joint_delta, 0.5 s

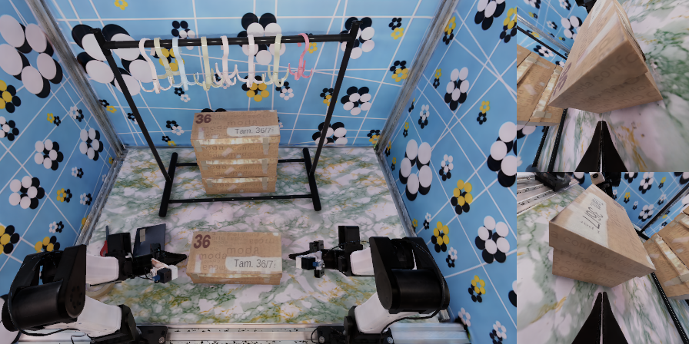R joints 0 90 16 15 -65 -90, 222 -155 51, 22 91 -36, 86 -1 51, 0. L joints 12 85 14 8 66 112, 221 196 48, 36 -85 -38, -71 1 -70, 0. Camera -118 -51 879, 64 1 -77, 0 -100 -1

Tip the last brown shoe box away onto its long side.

R498504498493491500500 L503510506483511510500
